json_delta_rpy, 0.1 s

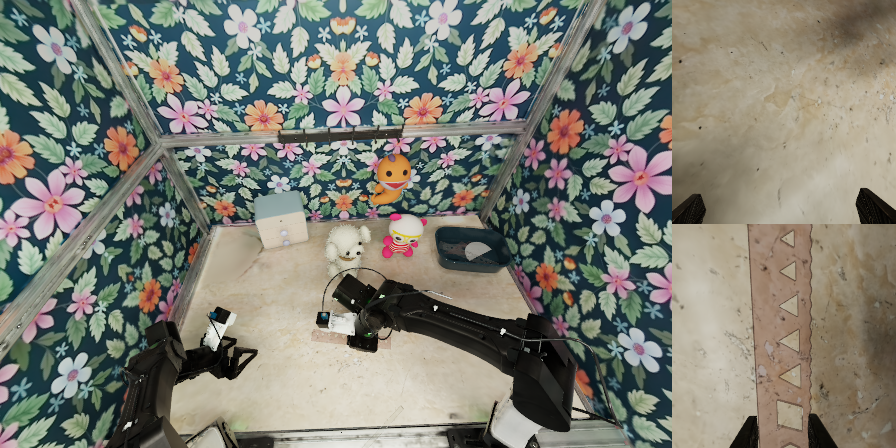R 220 -2 107, 8 23 -97, 98 -17 4, 30. L 214 296 91, 45 -59 -67, -48 -79 38, 91. Camera -47 37 824, 69 0 -73, -3 -100 -3

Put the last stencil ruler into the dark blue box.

{"right": {"position": {"x": -1.0, "y": -15.1, "z": 2.5}, "rotation": {"roll": -0.3, "pitch": -0.2, "yaw": -0.6}, "grip": 0.00}, "left": {"grip": 1.00}}
